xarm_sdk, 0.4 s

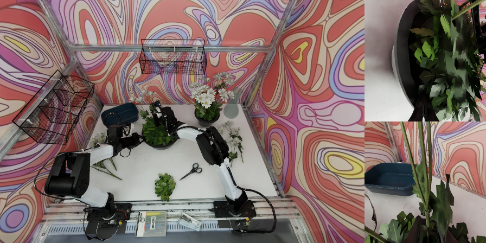R 509 115 149, 74 60 -30, 62 -78 -5, 17. L 364 175 90, 55 -64 -54, -5 -67 74, 4. Camera -145 -34 857, 64 -2 -77, -2 -100 1
right.set_servo_cartesian([509.0, 115.1, 149.2, -171.5, -72.3, 30.4])
right.set_gripper_position(152)
left.set_servo_cartesian([364.1, 175.2, 89.6, 125.9, -23.4, 24.4])
left.set_gripper_position(34)

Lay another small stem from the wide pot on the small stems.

right.set_servo_cartesian([509.2, 115.1, 148.1, -171.5, -72.3, 30.4])
right.set_gripper_position(26)
left.set_servo_cartesian([352.7, 179.0, 70.4, 129.2, -19.4, 24.3])
left.set_gripper_position(30)
